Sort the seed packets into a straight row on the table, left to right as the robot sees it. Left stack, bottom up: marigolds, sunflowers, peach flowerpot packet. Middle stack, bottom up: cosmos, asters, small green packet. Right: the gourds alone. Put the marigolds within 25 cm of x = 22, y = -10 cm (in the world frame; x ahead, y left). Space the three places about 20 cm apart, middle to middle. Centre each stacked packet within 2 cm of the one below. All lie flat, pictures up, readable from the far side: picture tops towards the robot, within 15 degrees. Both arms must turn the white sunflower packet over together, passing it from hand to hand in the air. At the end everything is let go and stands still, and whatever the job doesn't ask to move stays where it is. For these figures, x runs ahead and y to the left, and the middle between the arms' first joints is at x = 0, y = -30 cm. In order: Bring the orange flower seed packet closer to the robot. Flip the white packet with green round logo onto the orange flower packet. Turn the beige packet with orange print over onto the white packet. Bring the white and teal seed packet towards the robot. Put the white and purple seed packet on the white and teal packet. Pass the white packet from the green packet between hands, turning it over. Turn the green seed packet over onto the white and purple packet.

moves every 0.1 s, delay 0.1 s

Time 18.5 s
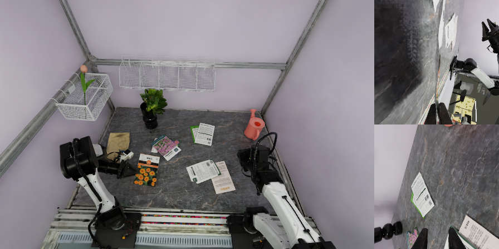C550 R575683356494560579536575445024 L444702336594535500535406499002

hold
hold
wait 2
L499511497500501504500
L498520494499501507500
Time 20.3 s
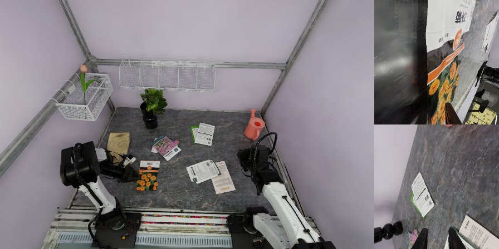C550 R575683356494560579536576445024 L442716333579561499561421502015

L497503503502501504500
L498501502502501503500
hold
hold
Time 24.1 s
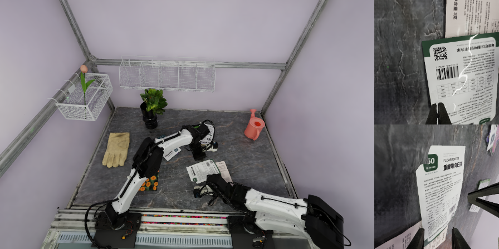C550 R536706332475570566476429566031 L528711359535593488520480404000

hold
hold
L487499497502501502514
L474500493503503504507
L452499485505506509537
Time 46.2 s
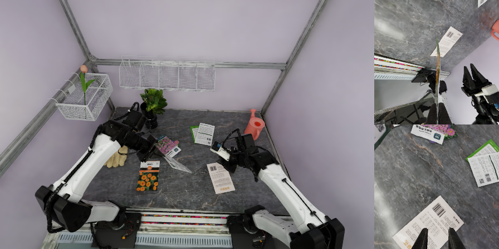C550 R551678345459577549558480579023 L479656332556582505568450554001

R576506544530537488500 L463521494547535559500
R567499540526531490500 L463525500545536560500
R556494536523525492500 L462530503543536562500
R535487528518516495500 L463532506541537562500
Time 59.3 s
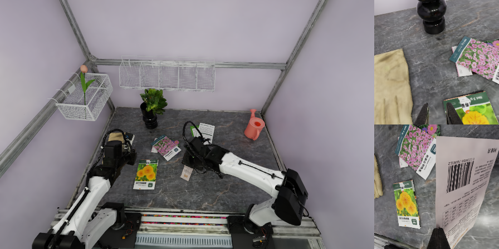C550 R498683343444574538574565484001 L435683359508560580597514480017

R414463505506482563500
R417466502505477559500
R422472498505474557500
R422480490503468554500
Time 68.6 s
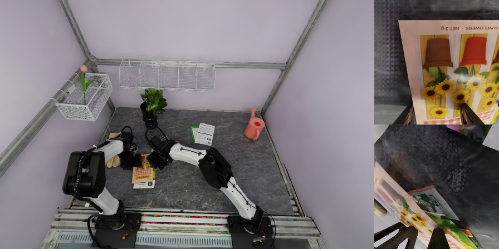C550 R456716351447585500572545447000 L436716349515599502598485513049

R502508499 L504487500503500485500
R502508499 L504488500504500479495
R502508499 L503488500505500476495
R503508499 L502490500506502475490
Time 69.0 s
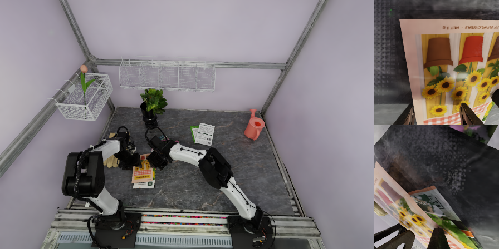C550 R455716351446584500571546447000 L435714349531595504594469515043

R503508499 L503493498506503475492
R504508498499500497500 L504496497505503474491
R504508498499500497500 L506497496505503474495
R504507498499500497500 L508497496505503476494
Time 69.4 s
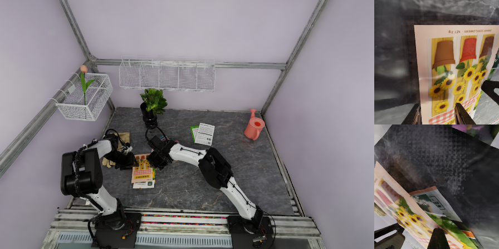C550 R455716351446584500571546447000 L433715349550586507585450515033

R504507498499500497500 L509495498505503479500
R504507498499500497500 L512495499504503484500
R504507498499500497500 L513495500504502489500
R504507498499500497500 L511494500503501493495
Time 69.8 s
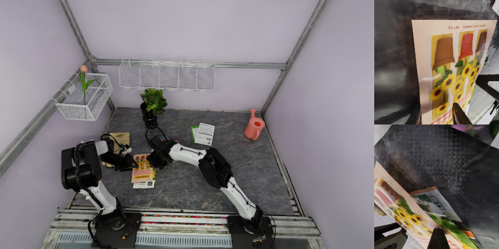C550 R455716351446584500571546447000 L434715349559581507580441512030

R504507498499500497500 L510493500503500493495
R504507498499500497500 L509493500502500493495
R504507498499500497500 L508494499502500494500
R504507498499500497500 L508494499502500494500
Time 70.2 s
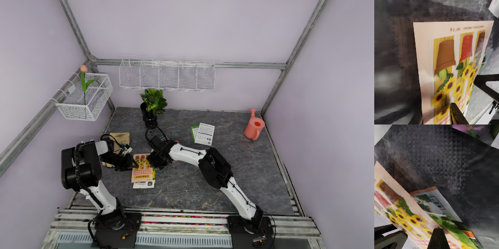C550 R455716351446584500571546447000 L435715349560580507579440512024

R504508498499500497500 L507494499502500494500
R504507498499500497500 L506495499502500495500
R504507498499500497500 L505496499501500496500
R504507498499500497500 L504496499501500497495
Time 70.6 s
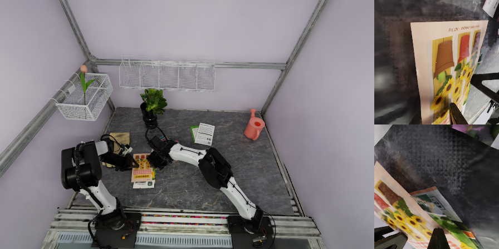C550 R455716351446584500571546447000 L436714349562578508577437511024

R504507498499500497500 L503497499500500498495
R504507498499500497500 L502498499500500499495
R503507498499500497500 L501499498500500500490
R503507498499500497500 L501499498500500500495
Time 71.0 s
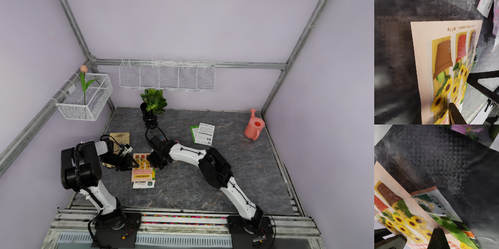C550 R455716351446584500571546447000 L436713349564576509575435511022

R503507498499500497500 L501501498499500501490
R503507498 L500504498498501502490
R503507498 L500504498498501502495
R503507498 L499506498498501504492
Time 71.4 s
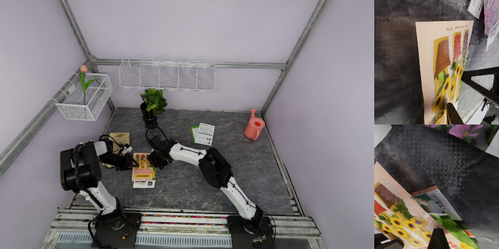C550 R456716352446584500571546447000 L437712349566574511573433510017

R503507498 L498507498497501504495
R503507498 L498507498498501504495
R503507498 L498508498497501504505
R503506498 L498508498497501505500
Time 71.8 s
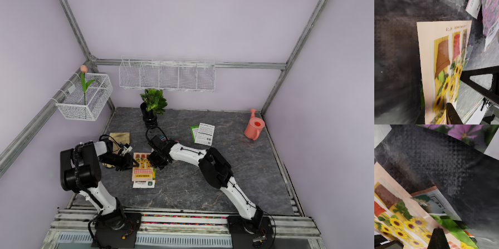C550 R456716352446584500571545447000 L437711349567574511573432510017

R502507498 L498508498497501504500
R503507498 L498508498497501504500
R503507498 L498508498497501505500
R504496498 L498508498497501505500
R505485498 L498508498497501505500
R525479498 L497507498498501504500
R545473498 L495507497498501503500
R559470497 L494495497499501496500
R559461501 L494484497500501488500
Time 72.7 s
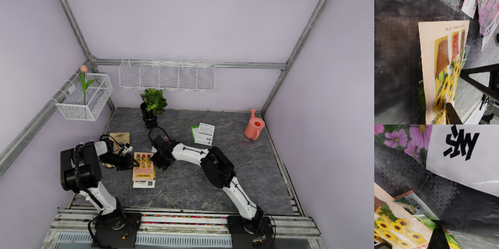C550 R467718350452588497574539445000 L439711349568572511572431509016

R534459504503499505500 L503474499500501485500
R512461503504497506500 L511467501501500484505
R496465501504497507500 L513471502502500487500
R493469498503497506500 L508479503502500491505
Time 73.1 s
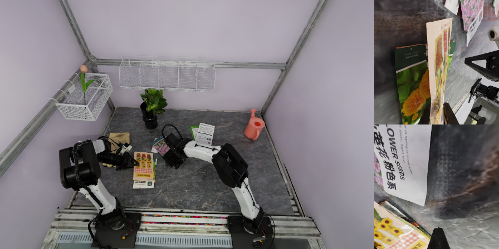C550 R478715351453588498573538444000 L440705349578562509561422511009

R494469498503498506500 L503485503503500496500
R500500500500500500500 L500500500500500500505
R500500500 L500500500500500500500
R500502500 L500500500500500500505
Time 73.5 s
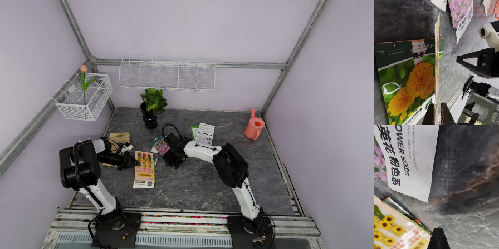C550 R478714351452588498573539444000 L442704348580560509559420511004

R500502500
R500502500 L498499501500500500505
R498489499501499502500 L497494504502499500500
R495475498502499505500 L496489507504499499500
R495476498502499505500 L496489506503499499500
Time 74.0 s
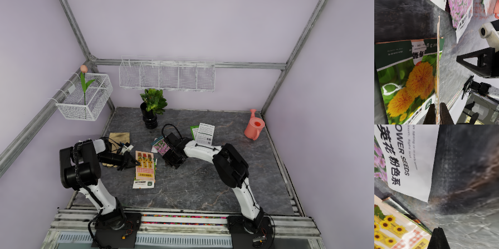C550 R478714351452587498573539445000 L442703348580559509559420510003

R496477498502499504500 L496490506503499500500
R496480499502499503500 L497491505503500500500
R497484498501499503500 L497492505
R497486498 L497492505503499500500
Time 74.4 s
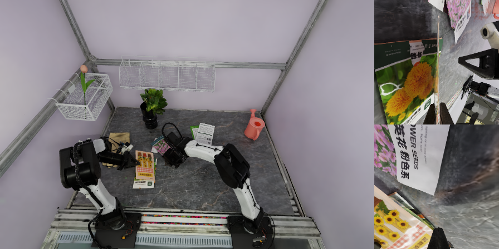C550 R477712351450587499573541445000 L442703349580559509559420510003

R497486498 L497492505503499500500
R497487499 L498493504
R498490499 L498494503
R499494499 L498496502
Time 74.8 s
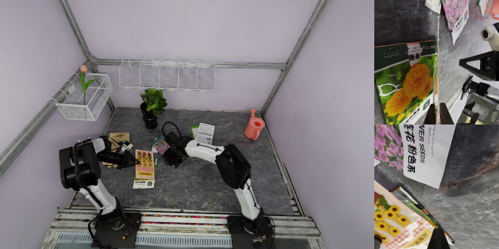C550 R477709351449586499572543446000 L441702350580559510559419509003

R499498500 L498498501
hold
hold
hold
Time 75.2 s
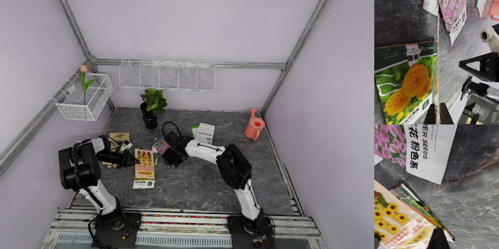C550 R477708351448586499572543446000 L441701350580559511558419509003

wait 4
R518496502503503500500 L512495497500501499500
R536492503506506501500 L525489493500502498500
R562486506511512501500 L544480486499506495500
R576481513516517502500 L558476479497509492500
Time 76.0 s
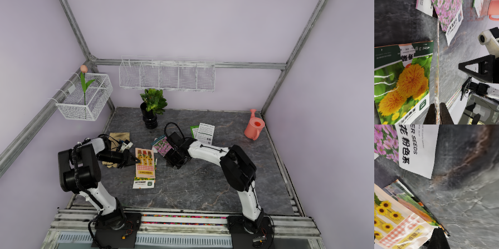C550 R488705347448585504570545444000 L448696348581558509558418503003

R583479522521521502500 L545483477496512486500
R582480524523523502500 L526492476495514481500
R582482523523524500500 L493508482495511480500
R583483522523525498500 L472517487497510482500
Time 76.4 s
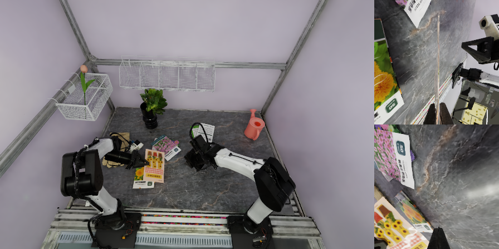C550 R511698349449581528558557442000 L456693342589546497546411500003

R585484521523526496500 L463517491501508486500
R587484520522526494500 L466514490503508490500
R589485518521526492500 L482508487502509495500
R590486517519526490500 L494504485499509497500
